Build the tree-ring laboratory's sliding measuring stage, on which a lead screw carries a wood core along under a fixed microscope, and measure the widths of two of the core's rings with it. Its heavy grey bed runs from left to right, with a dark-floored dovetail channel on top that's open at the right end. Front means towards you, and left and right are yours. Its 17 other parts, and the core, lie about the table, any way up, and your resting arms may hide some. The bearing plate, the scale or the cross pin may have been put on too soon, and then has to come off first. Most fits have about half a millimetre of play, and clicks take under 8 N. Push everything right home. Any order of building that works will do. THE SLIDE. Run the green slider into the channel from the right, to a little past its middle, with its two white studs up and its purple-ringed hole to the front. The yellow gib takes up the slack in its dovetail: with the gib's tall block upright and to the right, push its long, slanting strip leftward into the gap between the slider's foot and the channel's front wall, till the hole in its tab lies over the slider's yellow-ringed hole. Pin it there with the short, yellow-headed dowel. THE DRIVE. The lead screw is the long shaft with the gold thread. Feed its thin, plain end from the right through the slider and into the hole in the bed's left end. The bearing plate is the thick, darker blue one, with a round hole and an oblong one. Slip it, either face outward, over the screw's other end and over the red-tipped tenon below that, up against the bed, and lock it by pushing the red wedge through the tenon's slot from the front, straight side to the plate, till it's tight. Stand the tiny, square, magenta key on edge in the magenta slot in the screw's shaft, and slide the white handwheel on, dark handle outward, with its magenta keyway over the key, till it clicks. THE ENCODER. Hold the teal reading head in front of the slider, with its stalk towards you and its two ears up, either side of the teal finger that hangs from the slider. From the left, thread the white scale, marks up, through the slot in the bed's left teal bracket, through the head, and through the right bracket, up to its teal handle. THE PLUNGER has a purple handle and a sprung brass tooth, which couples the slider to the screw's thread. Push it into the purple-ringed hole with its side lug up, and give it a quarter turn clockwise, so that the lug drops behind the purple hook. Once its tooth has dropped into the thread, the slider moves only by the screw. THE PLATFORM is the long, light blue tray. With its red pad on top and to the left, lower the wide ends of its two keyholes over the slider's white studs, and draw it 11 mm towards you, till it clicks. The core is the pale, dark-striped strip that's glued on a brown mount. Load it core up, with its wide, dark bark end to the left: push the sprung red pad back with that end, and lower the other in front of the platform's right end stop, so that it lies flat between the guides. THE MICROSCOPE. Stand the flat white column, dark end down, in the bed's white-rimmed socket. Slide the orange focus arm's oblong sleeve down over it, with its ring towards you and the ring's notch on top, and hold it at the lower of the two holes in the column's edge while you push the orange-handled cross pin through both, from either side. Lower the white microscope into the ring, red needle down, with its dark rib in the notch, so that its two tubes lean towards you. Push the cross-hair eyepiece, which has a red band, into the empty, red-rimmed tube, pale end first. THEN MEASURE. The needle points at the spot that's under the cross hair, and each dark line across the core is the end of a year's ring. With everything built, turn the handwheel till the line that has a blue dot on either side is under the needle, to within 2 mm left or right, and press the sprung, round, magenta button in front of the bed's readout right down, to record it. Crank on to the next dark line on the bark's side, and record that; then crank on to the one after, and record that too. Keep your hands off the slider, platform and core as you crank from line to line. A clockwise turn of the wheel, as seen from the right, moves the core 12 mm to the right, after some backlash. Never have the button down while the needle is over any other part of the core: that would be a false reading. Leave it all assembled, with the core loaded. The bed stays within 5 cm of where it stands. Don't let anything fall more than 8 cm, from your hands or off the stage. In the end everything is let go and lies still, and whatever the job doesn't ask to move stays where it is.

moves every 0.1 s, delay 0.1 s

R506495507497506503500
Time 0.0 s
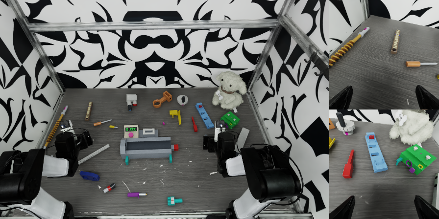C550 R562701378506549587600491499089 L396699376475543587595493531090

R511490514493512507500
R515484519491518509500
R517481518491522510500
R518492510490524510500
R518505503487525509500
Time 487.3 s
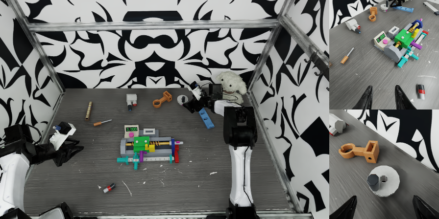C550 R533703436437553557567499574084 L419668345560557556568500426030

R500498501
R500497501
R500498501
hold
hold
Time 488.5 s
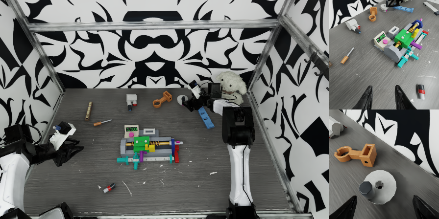C550 R531703439436550558567498575084 L419668345560557556568500426030

R486511503
R489510505
R490511505
R492510503
R492510503
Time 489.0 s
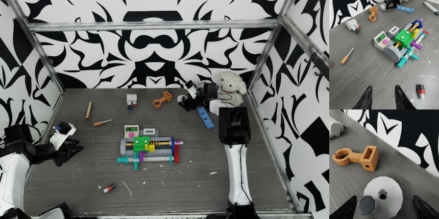C550 R527705441435550557566499575084 L419668345560557556568500426030

R492510502
R491510503
R491510501
R493510500
R495509498
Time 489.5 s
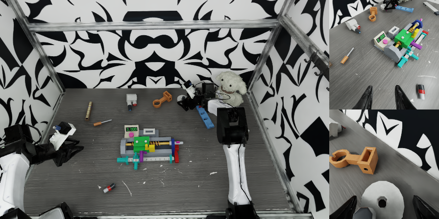C550 R526706443435550558566499575084 L419668345560557556568500426030

R496508498
R497507498
R497507498
R497506498
R497505499
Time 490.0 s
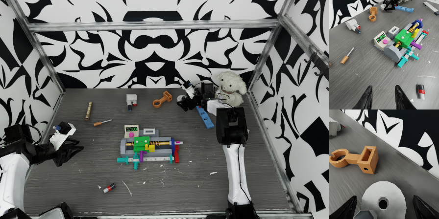C550 R525707443436551558566499575084 L419668345560557556568500426030

R499504499
hold
hold
hold
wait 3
R500499500501500501465
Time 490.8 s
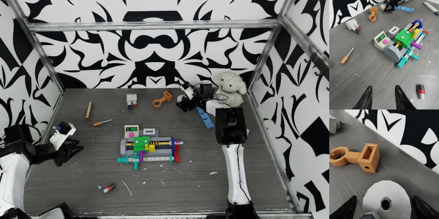C550 R524708442437552557567499575084 L419668345560557556568500426030

R500499500501500501465
R500499500501500501481
R500499500501499500487
R499499500501499500487
R499499500501499500487
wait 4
R500487499
R501474498499500501490
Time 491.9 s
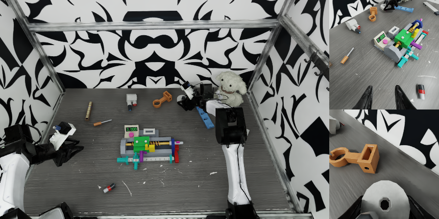C550 R524708442437552557567499574062 L419668345560557556568500426030

R506466494496504504490
R510456490493507507490
R513450483489511510490
R516444481487514513490
R517444479486516515490
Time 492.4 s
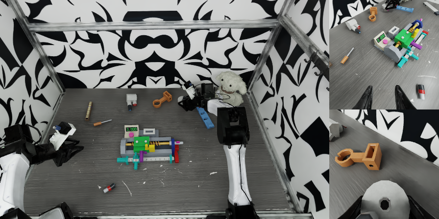C550 R526705438437555555571510570062 L419668345560557556568500426030

R517448477485517516490
R515455474484517516490
R514460472483518517490
R514462470483518517490
R514462469484518517490
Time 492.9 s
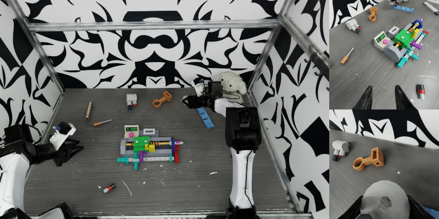C550 R531694429439556556579536550062 L419668345560557556568500426030

R515462469485518517490
R514463468485518517490
R513465467485518517490
R512468466485518517490
R512471465485518517490
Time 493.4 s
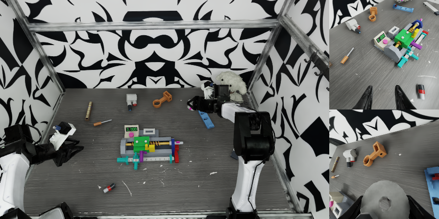C550 R536688416441557557578559522062 L419668345560557556568500426030

R512473464486518517490
R511476463486518517490
R511478463486518517490
R510479463487518517490
R510481464487519517490
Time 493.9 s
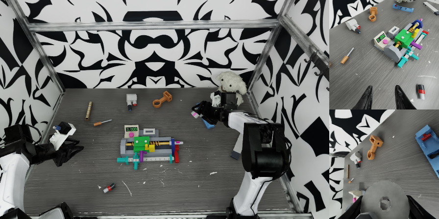C550 R540685400442559557567574491062 L419668345560557556568500426030

R509483463487519517490
R509485464488519517490
R508488464488519517490
R508491464488519517490
R500500468488518517490
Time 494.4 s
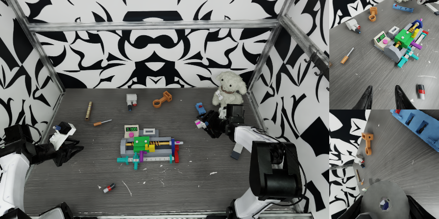C550 R543685384444559558546580462062 L419668345560557556568500426030

R492508471488517517490
R492506483492513513490
R489509488494513511490
R487508493496513509490
R486511492497513509490
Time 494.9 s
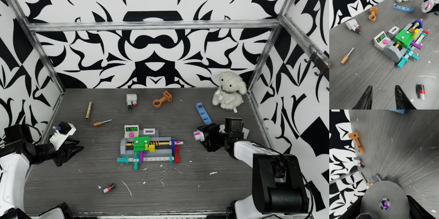C550 R541691374443560556526578443062 L419668345560557556568500426030

R492503498499511506490
R495499501501511505490
R495497503501510505490
R494502498500509505490
R495503498500509504490
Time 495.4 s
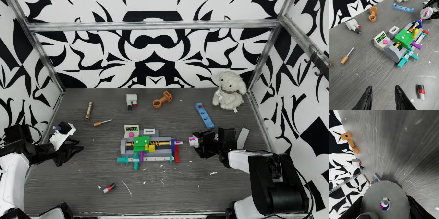C550 R535697369443559558513575436062 L419668345560557556568500426030

R497501500500508503490
R499499502501507502490
R499497504502506501490
R497497503502505500490
R495498502501504500490
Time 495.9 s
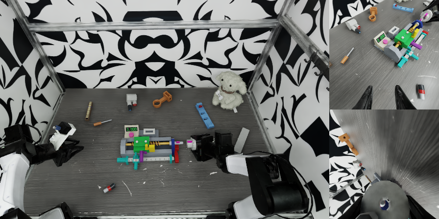C550 R532699367444558560505574433062 L419668345560557556568500426030

R494498502501504499490
R497499502501504499490
R500499503501504499490
R503499503501504499490
R504498503501503499490
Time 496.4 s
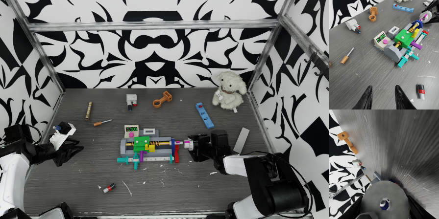C550 R530700366444557560504574433062 L419668345560557556568500426030

R503498503502503499490
R503498503502502499490
R503498502
R502498502
R501498501
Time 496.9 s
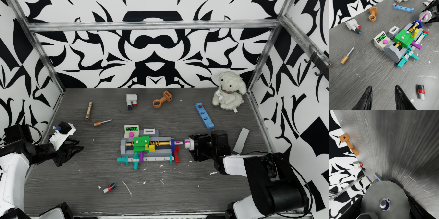C550 R530700367445557561503574433062 L419668345560557556568500426030

R501498501
R500498500
R500498500
hold
R500498500
R500498500
R500498500
R500498500
hold
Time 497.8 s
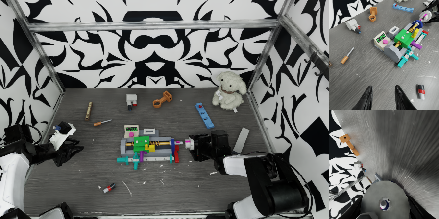C550 R531699367446557562503575433062 L419668345560557556568500426030

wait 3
R497500501501499500490
R494501503503499500490
R494501503503499501490
R495503502
R498505501
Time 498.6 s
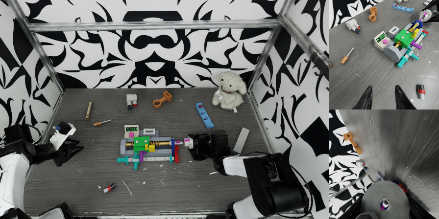C550 R530698368445554563503577436062 L419668345560557556568500426030

R499506500
R499506500
R499507499
R499506499
R499504499
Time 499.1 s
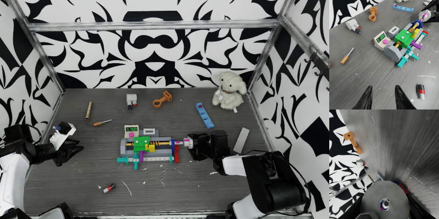C550 R529699368445554563503577437062 L419668345560557556568500426030

hold
hold
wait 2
R499500500
hold
R498501500
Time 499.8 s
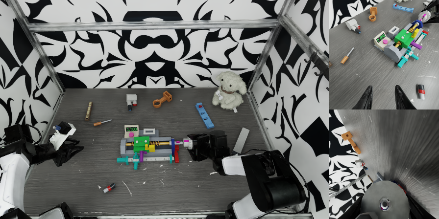C550 R529699368445555563503577436062 L419668345560557556568500426030

R498501500
R497501500
R496499500
R496499501
R495499501
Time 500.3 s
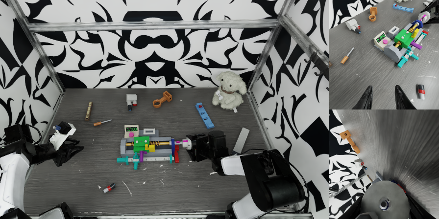C550 R528700368444555562503577436062 L419668345560557556568500426030

R495499501
R494499501
R493499500
R493500500
R495500500
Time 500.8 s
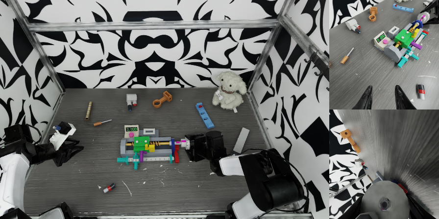C550 R526700368445555563503577436062 L419668345560557556568500426030

R498500501
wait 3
R498500501
R497500500
R496500500500499501490
R496500500
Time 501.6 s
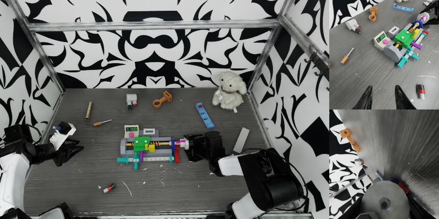C550 R525700368445554563503577436062 L419668345560557556568500426030

R495500500
R494500499
R495500499
R496500499
R496500500
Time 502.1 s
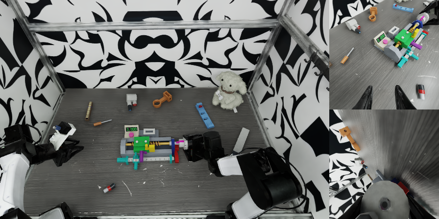C550 R524700368444554563502577437062 L419668345560557556568500426030

R495500500
R494500500
R494500500
R496500500
R498500500
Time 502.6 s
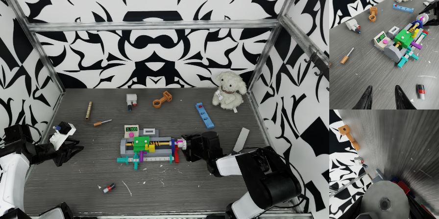C550 R522700367444554563503577437062 L419668345560557556568500426030

hold
hold
R496500500
R494500500
R492500500
R491500500
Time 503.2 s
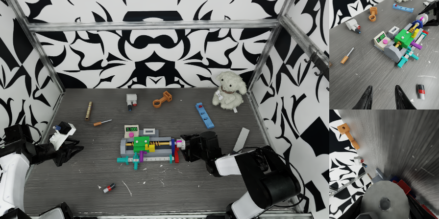C550 R521700367444554563503577437062 L419668345560557556568500426030

R490500499500499501490
R488499498500498502490
R486497496500495502490
R484496495500494503490
R484495494500493503490
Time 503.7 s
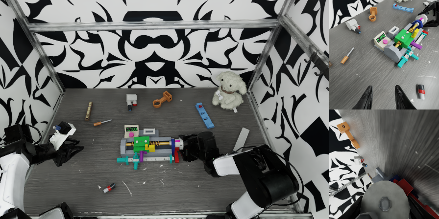C550 R518700367444554564503578437062 L419668345560557556568500426030

R484494493500492504490
R483494493500492504490
R483494493500492504490
R487495495500494503490
R491496497500495503490
R491496497500495503490
R494497498500497502490
R496498499
R499499500499499501490
R501500501499500501490
R503501502499501500490
R503501502
R502501501
R502501501
R502501501
R503501501
R502501501
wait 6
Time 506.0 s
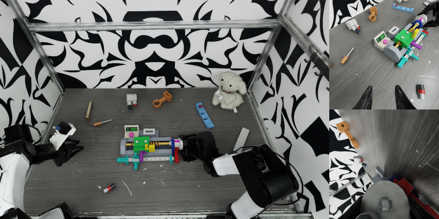C550 R518700367444554563502577437062 L419668345560557556568500426030

R501501500500500500524
R501501500500500500524
R500500500500500500517
hold
R501498501
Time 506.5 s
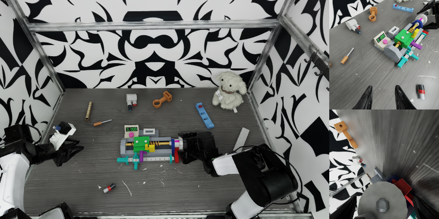C550 R518700367444555563503577436084 L419668345560557556568500426030

R501497501
R500497501
R500497500
R500497500
R500498500
R500498500
R500498500
R500498500
R500498500
R500498500
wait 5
R505496497
R510492494
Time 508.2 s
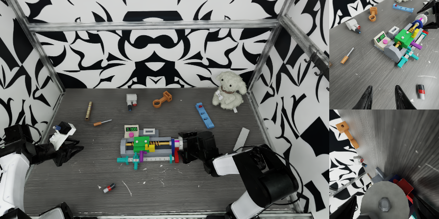C550 R518699368444554563502577437084 L419668345560557556568500426030

R516488487
R519490479
R519490477497498497500
R518491477497497495500
R515493481496496491500
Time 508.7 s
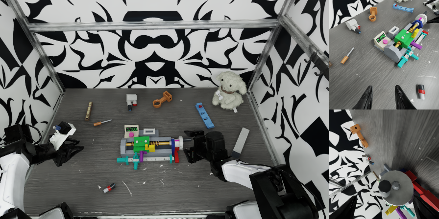C550 R525690364444549567499581441084 L419668345560557556568500426030

R513496483495495488500
R514491485495493484474
R517480488497492481474
R516478494498490478486
R515485497498489475500
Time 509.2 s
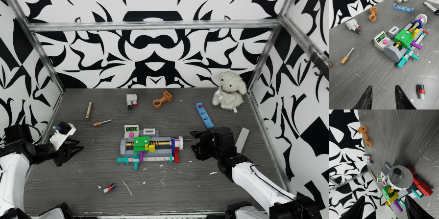C550 R530679361448554567513582444059 L419668345560557556568500426030

R511499506496488473500
R510509512495487472500
R510513519495487471500
R511510522496486472500
R512508524498485472500
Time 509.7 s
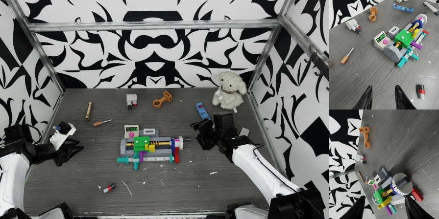C550 R532674368456567560543574449059 L419668345560557556568500426030

R512507525498484473500
R512511523497483473500
R512512522497483474500
R512514521496482474500
R513515521495482475500
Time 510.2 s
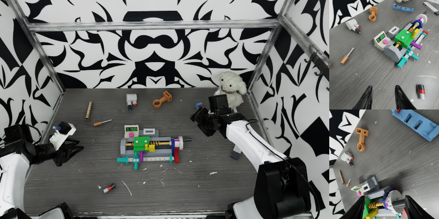C550 R535674379466577554571559461059 L419668345560557556568500426030

R513517521494481475500
R514519520494481476500
R514521518493480476500
R514522517492479477500
R515523517492479478500
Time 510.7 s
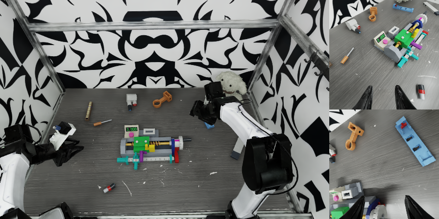C550 R538677391476585547590537478059 L419668345560557556568500426030

R515525515491478478500
R518528518490478479500
R521531523489478480500
R518527515490484485500
R520529513490485487500
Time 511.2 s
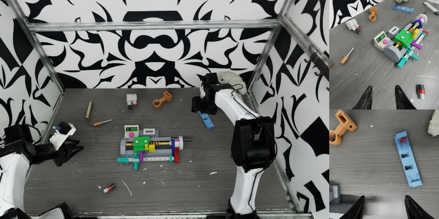C550 R542683403486591539599515501059 L419668345560557556568500426030

R520530513490485488500
R521530520491485489500
R518529513491489491500
R516530504490490492500
R513527500490491493500
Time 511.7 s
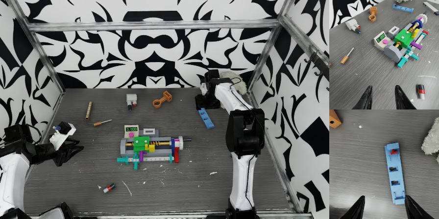C550 R549690412491594534599504515059 L419668345560557556568500426030

R512524502491491494500
R512525502491493495500
R511525499491494496500
R509523497491495496500
R507522495492495497500
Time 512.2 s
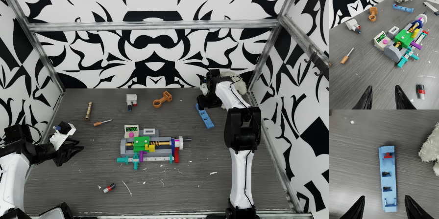C550 R553694416493595531597499523059 L419668345560557556568500426030

R507521496492495497500
R507521496492496497500
R507521497492496497500
R506520494492498498500
R504518492492498498500
